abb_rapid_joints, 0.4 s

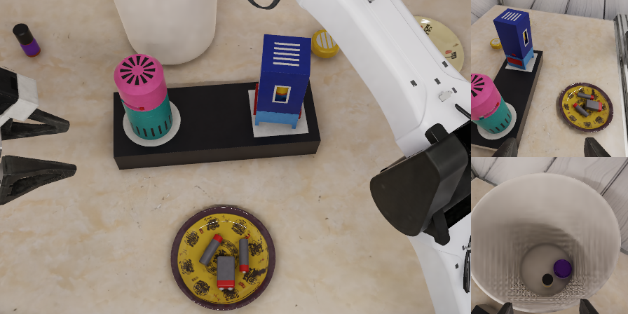R joints 34 135 147 -51 -1 0, 520 39 282, 65 44 -62, 55 -83 -1, 50. L joints 4 70 60 -62 60 67, 238 178 254, 23 -86 -46, -96 -26 2, 49. Camera 3 -2 745, 41 -2 -91, -1 -100 2
T_ROB_R: MoveAbsJ [33.9,135.4,147.4,-50.6,-0.6,0.4], vmax, fine, tool0;
T_ROB_R: g_MoveTo 49.9;
T_ROB_L: MoveAbsJ [4.4,69.5,60.4,-61.6,60.4,66.6], vmax, fine, tool0;
T_ROB_L: g_MoveTo 49.3;

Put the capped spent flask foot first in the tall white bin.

T_ROB_R: MoveAbsJ [33.9,133.7,148.5,-53.4,-0.4,0.1], vmax, fine, tool0;
T_ROB_R: g_MoveTo 49.7;
T_ROB_L: g_MoveTo 50.5;
